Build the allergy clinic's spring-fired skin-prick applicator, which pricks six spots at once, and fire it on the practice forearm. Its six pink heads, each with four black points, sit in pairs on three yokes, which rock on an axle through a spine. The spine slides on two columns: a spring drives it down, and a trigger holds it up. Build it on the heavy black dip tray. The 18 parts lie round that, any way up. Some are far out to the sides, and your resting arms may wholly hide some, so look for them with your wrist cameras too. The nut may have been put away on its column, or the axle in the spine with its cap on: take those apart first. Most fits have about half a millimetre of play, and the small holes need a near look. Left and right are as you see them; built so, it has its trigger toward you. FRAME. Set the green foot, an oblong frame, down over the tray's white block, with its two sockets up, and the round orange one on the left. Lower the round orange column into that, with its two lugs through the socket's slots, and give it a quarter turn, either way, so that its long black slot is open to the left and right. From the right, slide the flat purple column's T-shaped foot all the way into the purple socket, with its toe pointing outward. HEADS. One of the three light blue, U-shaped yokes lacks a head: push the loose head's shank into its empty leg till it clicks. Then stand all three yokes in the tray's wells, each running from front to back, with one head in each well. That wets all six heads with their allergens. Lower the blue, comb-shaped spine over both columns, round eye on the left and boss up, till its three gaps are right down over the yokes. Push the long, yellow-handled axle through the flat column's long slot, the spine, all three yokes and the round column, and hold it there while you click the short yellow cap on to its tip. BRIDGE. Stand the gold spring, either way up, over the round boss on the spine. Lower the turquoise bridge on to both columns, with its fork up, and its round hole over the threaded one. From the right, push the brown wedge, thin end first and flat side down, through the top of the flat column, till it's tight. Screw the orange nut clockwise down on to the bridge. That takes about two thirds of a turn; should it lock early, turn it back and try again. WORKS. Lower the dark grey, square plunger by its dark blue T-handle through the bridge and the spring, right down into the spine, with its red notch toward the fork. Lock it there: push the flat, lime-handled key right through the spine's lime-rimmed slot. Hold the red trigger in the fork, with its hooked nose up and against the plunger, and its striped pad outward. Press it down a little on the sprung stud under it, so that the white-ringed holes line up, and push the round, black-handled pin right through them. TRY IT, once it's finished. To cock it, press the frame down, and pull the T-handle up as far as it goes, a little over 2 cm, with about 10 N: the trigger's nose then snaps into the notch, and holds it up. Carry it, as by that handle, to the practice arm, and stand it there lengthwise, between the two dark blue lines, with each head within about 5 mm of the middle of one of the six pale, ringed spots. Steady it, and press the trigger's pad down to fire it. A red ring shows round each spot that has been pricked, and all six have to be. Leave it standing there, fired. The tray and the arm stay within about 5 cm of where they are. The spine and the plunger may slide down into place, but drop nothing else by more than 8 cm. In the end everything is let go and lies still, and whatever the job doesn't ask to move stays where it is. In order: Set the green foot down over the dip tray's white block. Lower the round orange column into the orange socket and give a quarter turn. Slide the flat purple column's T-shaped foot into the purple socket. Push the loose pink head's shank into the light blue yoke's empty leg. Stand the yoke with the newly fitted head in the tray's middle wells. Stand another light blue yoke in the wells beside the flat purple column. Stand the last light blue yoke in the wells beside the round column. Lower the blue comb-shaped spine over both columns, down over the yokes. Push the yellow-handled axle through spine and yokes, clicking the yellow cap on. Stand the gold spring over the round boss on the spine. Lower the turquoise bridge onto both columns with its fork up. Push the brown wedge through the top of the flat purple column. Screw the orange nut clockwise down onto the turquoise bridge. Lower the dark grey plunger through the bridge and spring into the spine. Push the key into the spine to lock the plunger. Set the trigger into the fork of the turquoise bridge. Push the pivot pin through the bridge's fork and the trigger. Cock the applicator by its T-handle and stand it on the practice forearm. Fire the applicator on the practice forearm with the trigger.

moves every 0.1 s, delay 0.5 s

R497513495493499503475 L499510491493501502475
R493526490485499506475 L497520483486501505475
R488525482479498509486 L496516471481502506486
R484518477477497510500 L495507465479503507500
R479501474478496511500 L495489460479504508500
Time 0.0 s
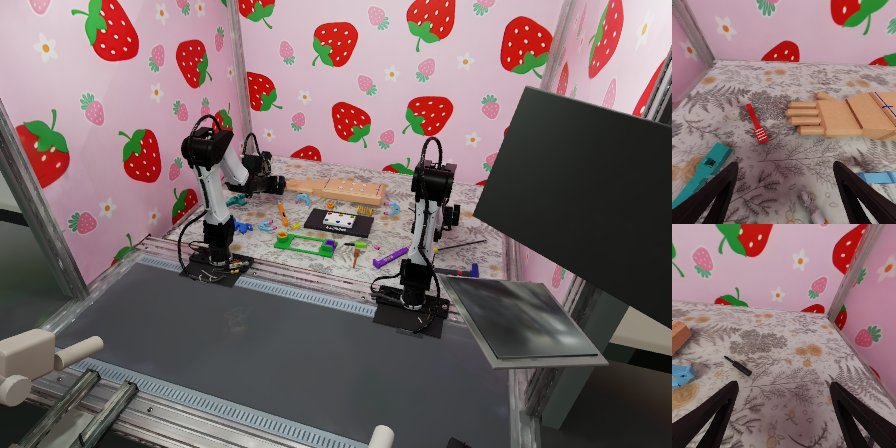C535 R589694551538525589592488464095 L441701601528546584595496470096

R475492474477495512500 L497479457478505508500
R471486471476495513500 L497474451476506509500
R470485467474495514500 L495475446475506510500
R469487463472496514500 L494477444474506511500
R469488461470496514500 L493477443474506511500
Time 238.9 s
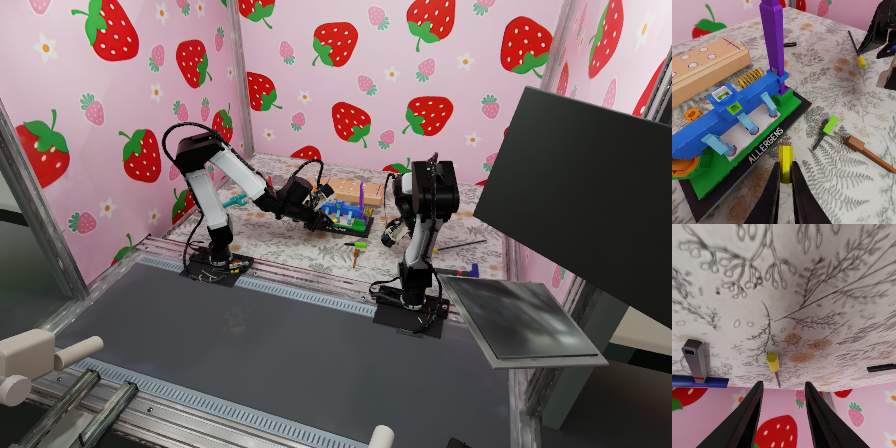C535 R570708518542589519470494595044 L496701535573557537545500411013

R503503492496499497500
R502501495497500498500
R501500497
R500500498
hold
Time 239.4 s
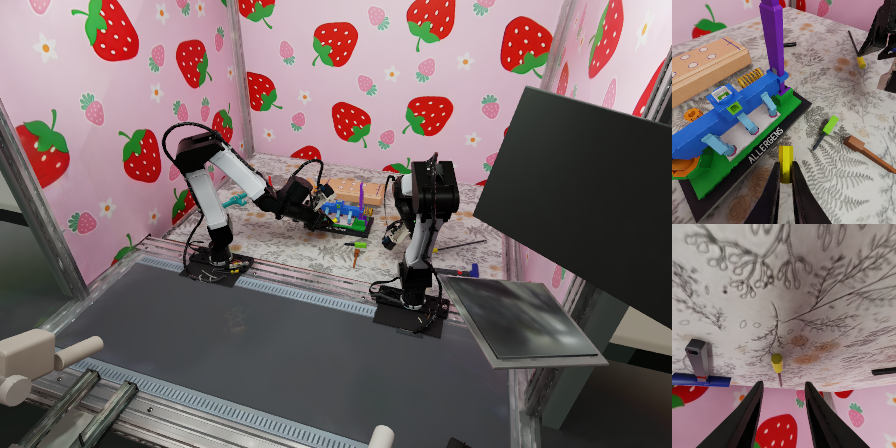C535 R571710516544588517469497595044 L496701535573557537545500411013

hold
hold
R501501506503500501500
R501502511504499501500
R504507513505499501500
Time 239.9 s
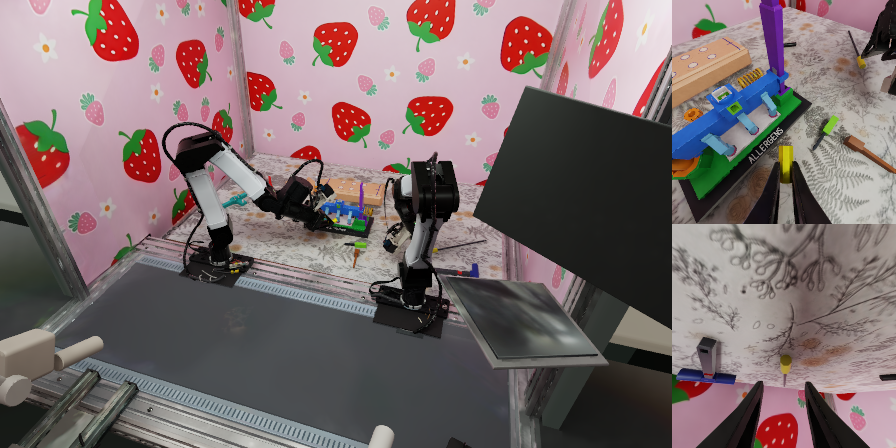C535 R572710515546588515468501595044 L496701535573557537545500411013

R507512513504499501500
R506511509504499501500
R506511506502499501500
R504510505
R505511504
R504511502
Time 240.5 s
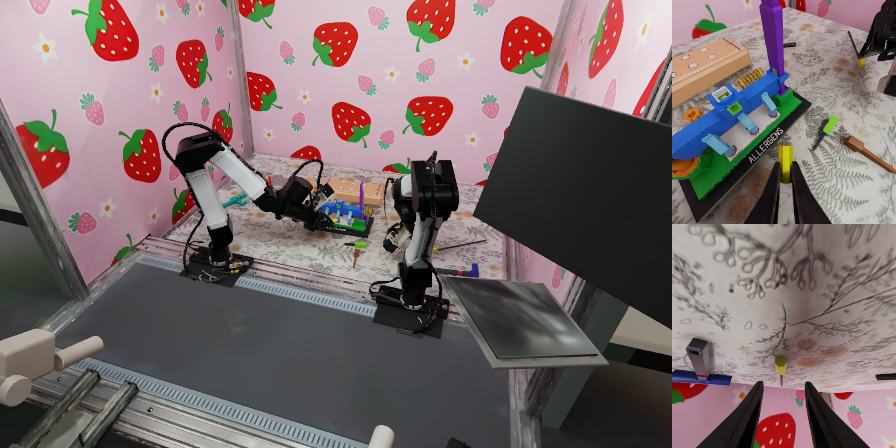C535 R572711517546587517467499595044 L496701535573557537545500411013

R503509501500500502500
R502509500
R502509499499501502500
R502509498
R501507499
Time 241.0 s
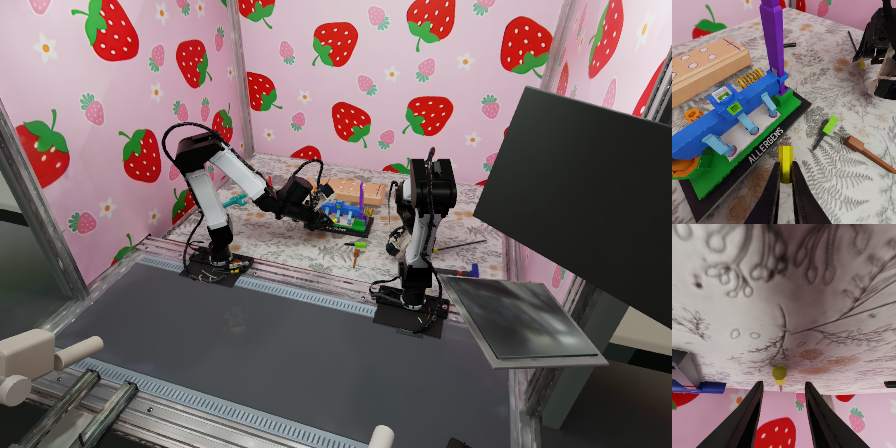C535 R575715517547587517467499594044 L496701535573557537545500411013

R500505500
R499503501
R499503501
R499503501
R499503501
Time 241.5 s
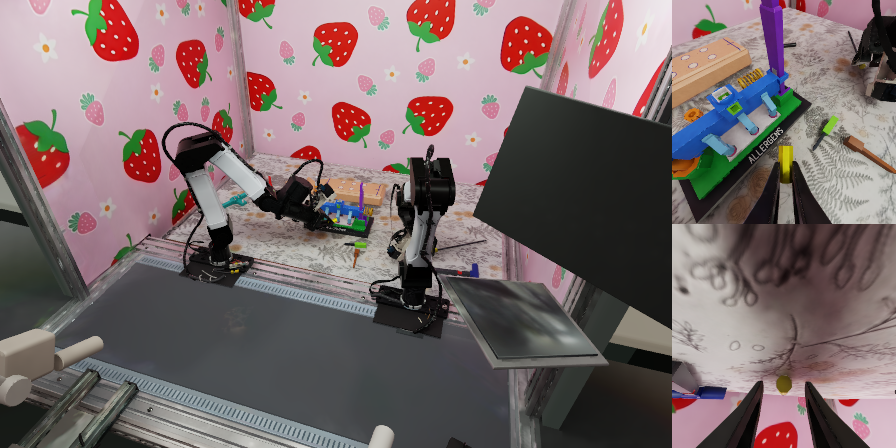C535 R576717516547587515468501595044 L496701535573557537545500411013

R499503500
R500502500
hold
hold
R500500500500500500460
R500500500500500500460
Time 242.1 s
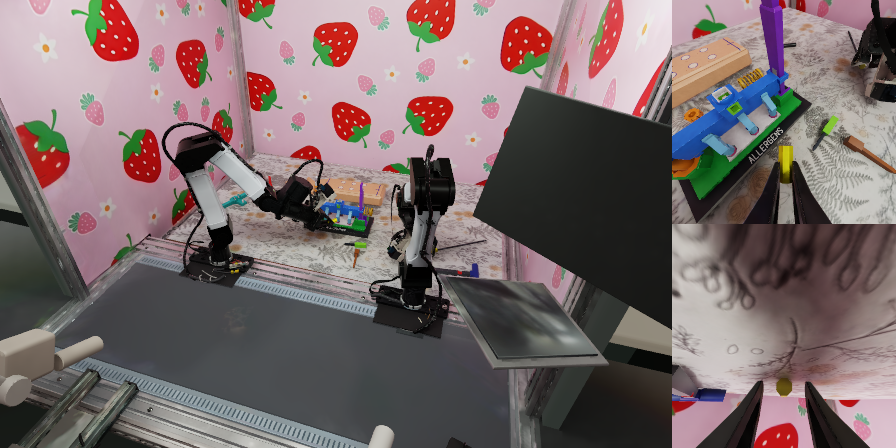C535 R576718517546587515468500595044 L496701535573557537545500411013

R500500500500500500476
R500500500500500500487
R500500500500500500487
R500500500500500500487
hold
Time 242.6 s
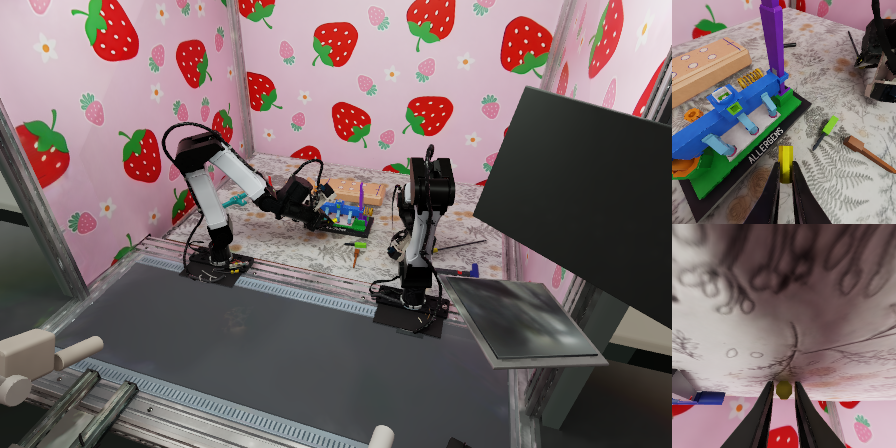C535 R576718517545588516468500595013 L496701535573557537545500411013

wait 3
R500497495497500500490
R500495491495500500490
R499485489495501501490
R499476489496502501490
R495466491500507504490
R493460494504511505490
R490458494507515508490
R489458492508518509490
R489460491510521511490
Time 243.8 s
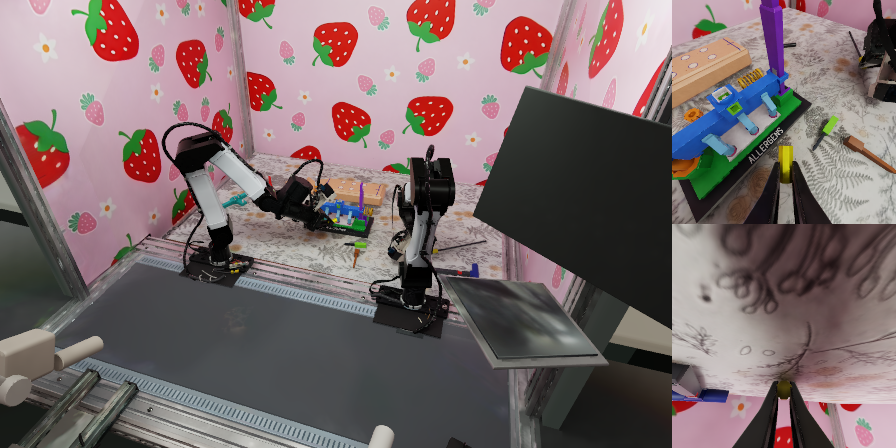C535 R576717515545588513468503595013 L496701535573557537545500411013

R489461491511523512490
R489463492511524512490
R489465494511524513490
R491467495512525514490
R493469495512525514490
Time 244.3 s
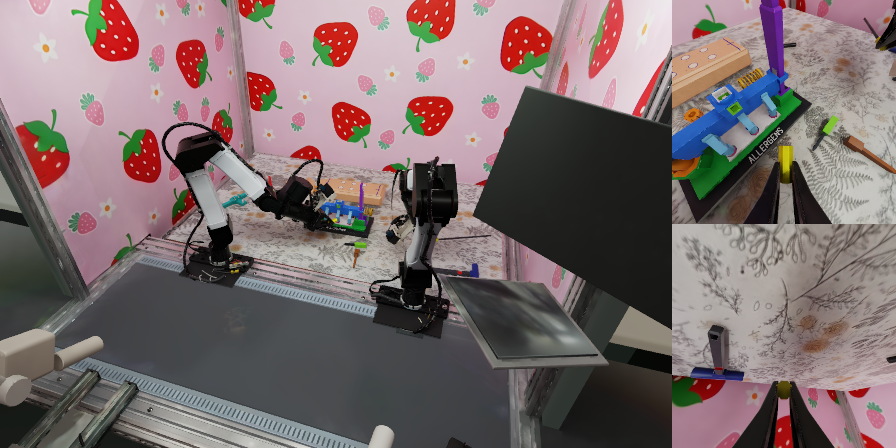C535 R573703514540591514481494598013 L496701535573557537545500411013

R493470496512525514490
R493471498513524514490
R494473500513525515490
R495474500513525515490
R495475502513524516490
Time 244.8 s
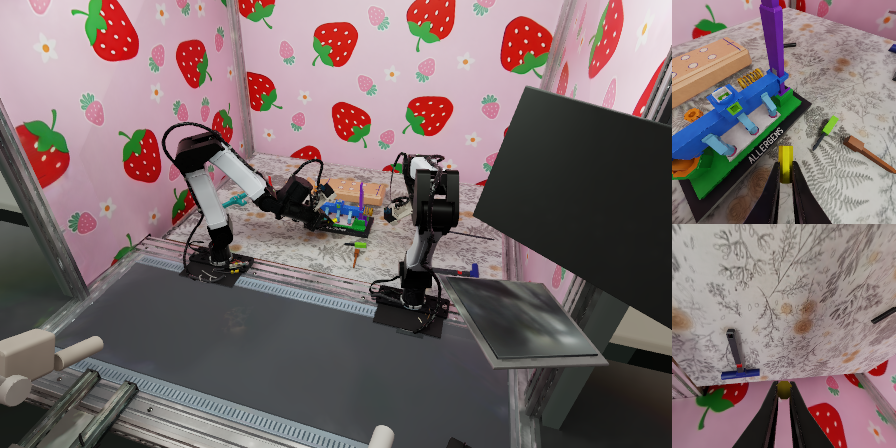C535 R570691514531593517509479597013 L496701535573557537545500411013

R495475502513524516490
R495475503513524516490
R495475504513524516490
R496476504512524516490
R497477504512524517490
